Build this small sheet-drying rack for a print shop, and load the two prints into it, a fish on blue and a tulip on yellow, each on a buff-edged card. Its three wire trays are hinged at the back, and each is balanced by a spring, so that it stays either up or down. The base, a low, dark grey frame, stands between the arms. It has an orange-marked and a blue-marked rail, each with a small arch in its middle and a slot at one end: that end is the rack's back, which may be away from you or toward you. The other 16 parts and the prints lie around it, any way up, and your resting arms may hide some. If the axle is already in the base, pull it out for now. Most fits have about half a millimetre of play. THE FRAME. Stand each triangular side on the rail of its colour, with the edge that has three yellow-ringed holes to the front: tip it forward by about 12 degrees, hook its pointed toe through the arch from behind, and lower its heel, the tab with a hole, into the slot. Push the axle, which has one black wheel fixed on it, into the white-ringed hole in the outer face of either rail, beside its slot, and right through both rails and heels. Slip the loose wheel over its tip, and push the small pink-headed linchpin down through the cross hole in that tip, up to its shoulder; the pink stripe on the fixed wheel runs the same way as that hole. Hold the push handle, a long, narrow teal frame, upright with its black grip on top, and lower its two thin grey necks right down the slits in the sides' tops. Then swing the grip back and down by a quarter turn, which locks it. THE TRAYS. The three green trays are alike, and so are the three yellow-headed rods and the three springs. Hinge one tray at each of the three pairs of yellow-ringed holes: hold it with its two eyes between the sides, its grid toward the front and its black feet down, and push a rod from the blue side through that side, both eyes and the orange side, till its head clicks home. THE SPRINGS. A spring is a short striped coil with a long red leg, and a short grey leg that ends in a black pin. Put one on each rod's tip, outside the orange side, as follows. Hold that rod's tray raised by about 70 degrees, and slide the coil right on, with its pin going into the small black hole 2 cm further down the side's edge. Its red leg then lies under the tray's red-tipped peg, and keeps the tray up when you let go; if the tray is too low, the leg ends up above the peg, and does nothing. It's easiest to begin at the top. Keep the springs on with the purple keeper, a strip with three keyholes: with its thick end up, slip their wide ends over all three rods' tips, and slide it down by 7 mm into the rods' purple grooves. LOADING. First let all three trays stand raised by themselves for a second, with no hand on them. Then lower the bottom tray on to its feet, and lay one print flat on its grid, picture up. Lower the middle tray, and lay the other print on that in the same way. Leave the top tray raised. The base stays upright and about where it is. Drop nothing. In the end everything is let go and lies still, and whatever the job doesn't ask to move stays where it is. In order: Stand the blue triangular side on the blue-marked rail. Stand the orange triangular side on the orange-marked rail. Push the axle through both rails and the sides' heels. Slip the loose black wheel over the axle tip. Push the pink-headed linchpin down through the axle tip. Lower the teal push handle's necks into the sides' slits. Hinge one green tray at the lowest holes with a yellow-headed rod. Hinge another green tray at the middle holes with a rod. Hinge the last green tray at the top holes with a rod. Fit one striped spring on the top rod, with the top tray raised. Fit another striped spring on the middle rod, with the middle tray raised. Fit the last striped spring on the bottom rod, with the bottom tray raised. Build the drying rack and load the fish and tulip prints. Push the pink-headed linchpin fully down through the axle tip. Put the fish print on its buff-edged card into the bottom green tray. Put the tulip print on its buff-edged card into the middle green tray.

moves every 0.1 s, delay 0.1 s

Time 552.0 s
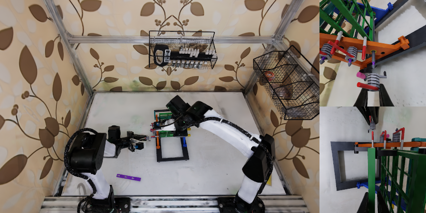C551 R516678358474593526493471595011 L480711366584536542505571430016

hold
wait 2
L501498501
L502497503500499498490
L504498502
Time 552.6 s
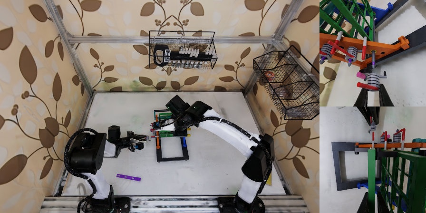C551 R516678358474593526493472596011 L480711366584536542505571430016

L505499502
L506500500499500499490
L505501499
L503501500
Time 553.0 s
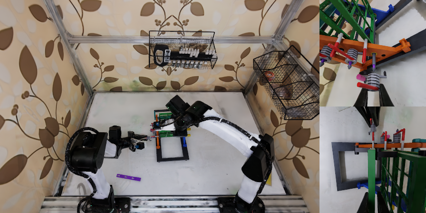C551 R516678358474593526493472596011 L482711366584534541506571429016

hold
hold
hold
hold
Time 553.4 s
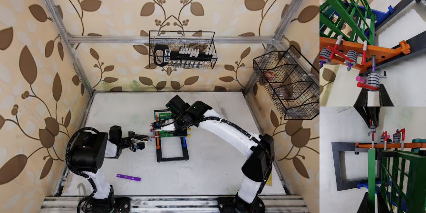C551 R516678358474593526493472596011 L482711366585534541506571429016

hold
L499501502
hold
hold
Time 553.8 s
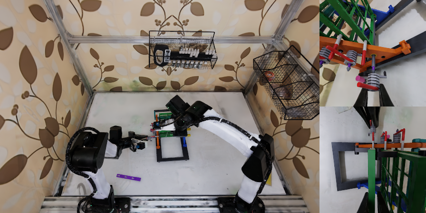C551 R516678358474593526493472596011 L482711366584535542506570429016

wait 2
L501499500
L502499501
L503499500
L504499500
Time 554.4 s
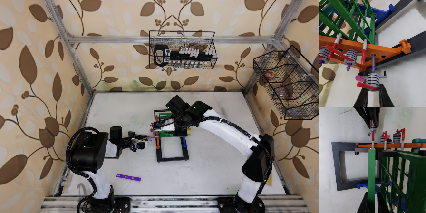C551 R516678358474593526493472596011 L483711366584535542506570429016

L504499500
L504499500
L504499501
L504499501
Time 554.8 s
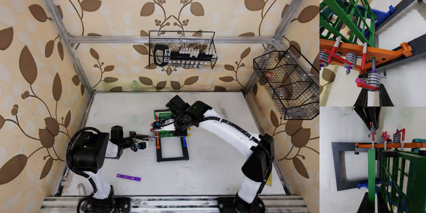C551 R516678358474593526493472596011 L484711366584535542506570429016

L505499501
L506499501
L507499502
L508499502
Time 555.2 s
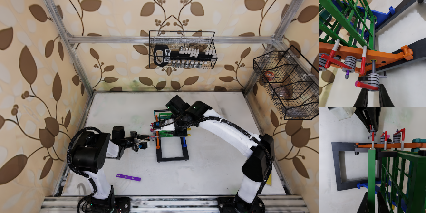C551 R516678358474593526493472596011 L486711366584535541506570429016

L509499502
L509499502
L508499501
L507499501
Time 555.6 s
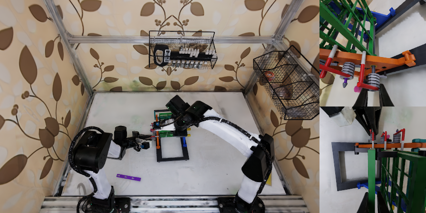C551 R516678358474593526493472596011 L488711366584535542506570429016

L506499501
L506499501
L506499501
L506499501
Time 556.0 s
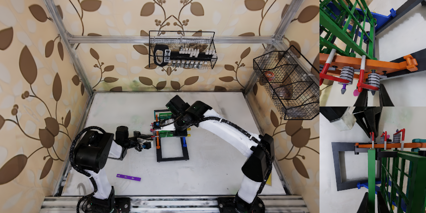C551 R516678358474593526493472596011 L490711366584535542506570429016

L506500501500501499490
L506500500
L505500500
L504500500
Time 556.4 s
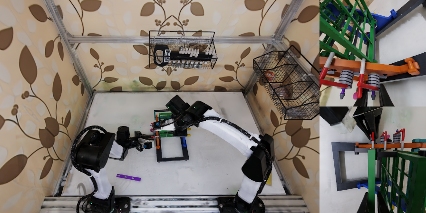C551 R516678358474593526493472596011 L491711366584534542506571430016

L503500500
L503499500
L502499500
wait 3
L500500500
hold
L499500500
hold
R498499501503500500500 L499500499500500500514
R496498503507501501500 L499499499500500500506
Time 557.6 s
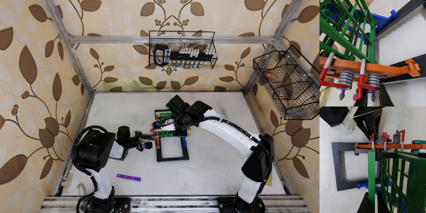C551 R516678358473593526493471596011 L491711366584534542506570429016

R496499500509501502500 L499500500500500500505
R498500497511501502500 L499499500
R500499490510501501500
R500495489510501502500
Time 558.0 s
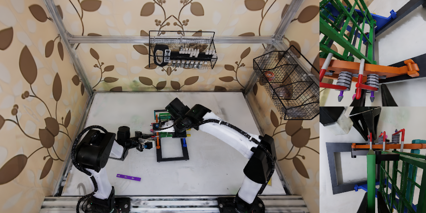C551 R515681358474591532492465593011 L491711366584535542506570429022

R501495490508501502500
R502496490506501502500
R502495492504501501500
R503495493502500501500
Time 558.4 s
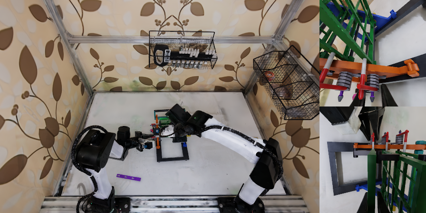C551 R515681355473589536492461592011 L491711366584535542506570429022

R502495495502501501508
R502495495502500501508
R502495495502500501505
R503496495
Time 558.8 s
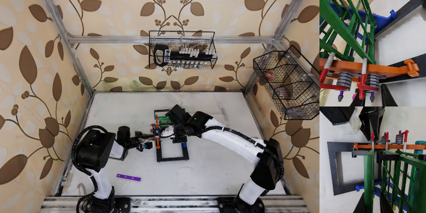C551 R515681355473589536492460591019 L491711366584535542506570429022

R503496495
R502497496
R501498498
hold
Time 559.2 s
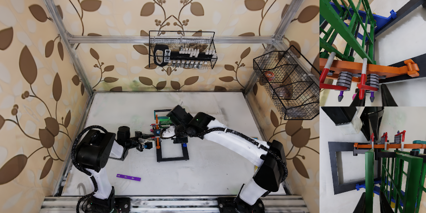C551 R516680354472588538492458591019 L491711366584535542506570429022

R501502499
R500502499
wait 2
R503499497498500499500 L496499495500501500500
R506497494498501498500 L491499491499503500500
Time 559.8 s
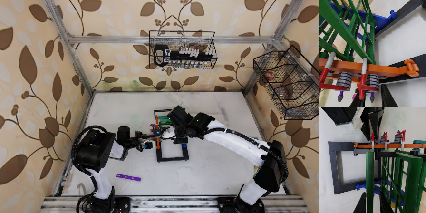C551 R516680354473588538492459591019 L491711366584535541506570429022

R508492491497501498500 L484498488499503500500
R510486489498500498500 L479499488498503500500
R509480489 L477502497497501500500
R507476490 L478505507497500500500
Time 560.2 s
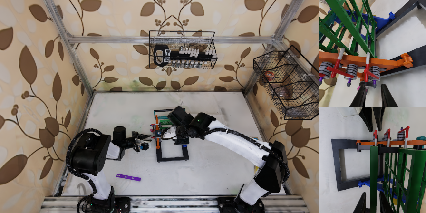C551 R518679352474589537492460591019 L485708364585533542506572431022

R504477493500500501500 L488509521497499500500
R503482494 L499511534498498500500
R502488496500500500500 L509515529497499500500
R501492497 L513514521496499500500
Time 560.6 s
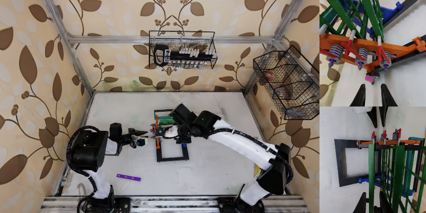C551 R519674351473589538493459591019 L483710372584533543507572431022

R501493498 L511510511497499500477
R501493498 L505507507498499501477
R501493499 L500507506498497501493
R501493499 L498507506497497501500
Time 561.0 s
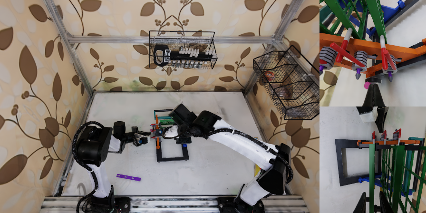C551 R519673351474589538493459591019 L486711373586532540505572431000

R500493499 L498507506497497501500
R500495499 L498508506497497501500
R501498499 L498508506497497501500
L499507505497497501500
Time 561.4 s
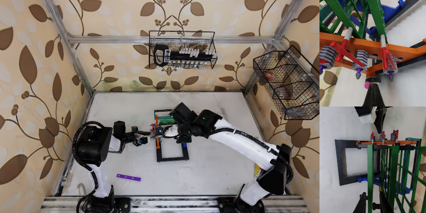C551 R519672351473589538493459591019 L486711374585533541506571430000

L499504503
L500501502
hold
hold
